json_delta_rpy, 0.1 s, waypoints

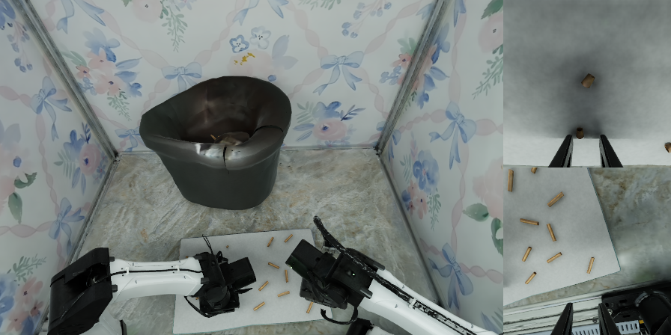R 116 -205 143, 23 3 -97, -26 -96 -9, 24. L 114 45 21, 1 -1 -100, 15 -99 2, 25. Camera -115 -73 876, 66 3 -75, 0 -100 -4

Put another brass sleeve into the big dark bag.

{"right": {"position": {"x": -4.3, "y": 1.7, "z": -47.3}, "rotation": {"roll": 0.8, "pitch": 7.9, "yaw": -9.0}, "grip": 0.27}, "left": {"position": {"x": -2.5, "y": 6.0, "z": -4.7}, "rotation": {"roll": 0.9, "pitch": 0.1, "yaw": 0.2}, "grip": 0.27}}
